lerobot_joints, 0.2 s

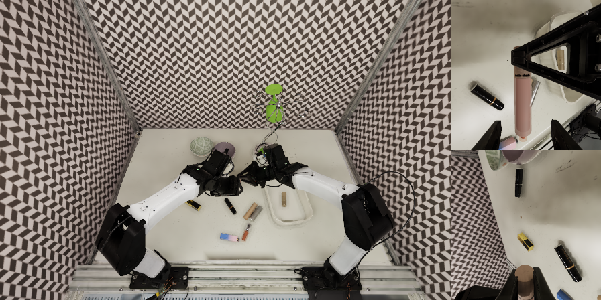R joints 31 100 66 -12 -34 62, 339 9 136, 21 78 -59, -18 -56 -81, 17. L joints -38 86 66 -38 17 -33, 272 37 152, 22 -54 -81, -22 -84 49, 50. Camera -115 70 877, 63 0 -78, 0 -100 0
{"right_j1.pos": 30.8, "right_j2.pos": 99.6, "right_j3.pos": 66.2, "right_j4.pos": -12.0, "right_j5.pos": -34.2, "right_j6.pos": 61.8, "right_grip.pos": 18, "left_j1.pos": -37.9, "left_j2.pos": 85.9, "left_j3.pos": 66.3, "left_j4.pos": -37.9, "left_j5.pos": 16.6, "left_j6.pos": -33.4, "left_grip.pos": 53}

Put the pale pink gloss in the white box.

{"right_j1.pos": 28.7, "right_j2.pos": 97.7, "right_j3.pos": 68.3, "right_j4.pos": -22.3, "right_j5.pos": -31.9, "right_j6.pos": 55.7, "right_grip.pos": 0, "left_j1.pos": -38.8, "left_j2.pos": 82.4, "left_j3.pos": 66.8, "left_j4.pos": -43.2, "left_j5.pos": 12.8, "left_j6.pos": -36.0, "left_grip.pos": 53}
